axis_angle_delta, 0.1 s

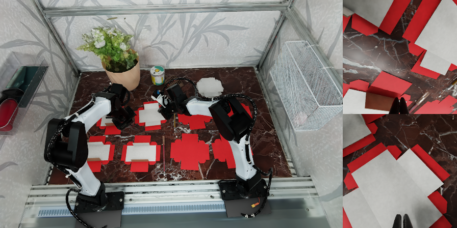R 418 31 48, 36 61 -71, 81 -58 -9, 3. L 324 167 86, 7 -27 -96, 54 -80 27, 0. Camera -154 3 903, 54 -3 -84, -8 -100 -2

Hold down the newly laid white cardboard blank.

right position: 0.6 1.7 -0.7; rotation: 0.40 -0.50 0.77 21.3; gripper: 0.2
left position: 0.7 -4.8 -0.8; rotation: 0.11 0.23 0.97 21.2
